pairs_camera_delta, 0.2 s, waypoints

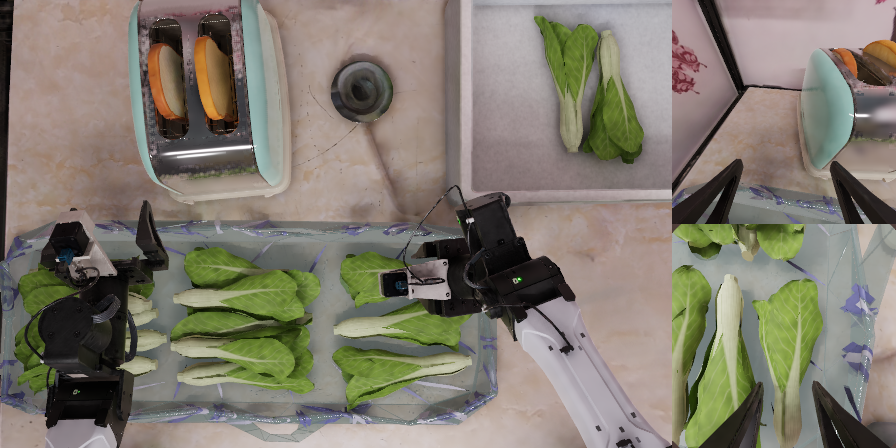R 123 75 904, -48 7 88, -8 -100 4, 52. L -294 -11 818, -8 -91 40, 99 -10 -4, 94. Camera 953, -3 -4 -100

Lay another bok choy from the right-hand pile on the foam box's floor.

R: position x=-5 y=-2 z=+26 rotation rx=-0.3 ry=+0.3 rz=+1.3 grip=+1 | L: position x=+0 y=+0 z=+0
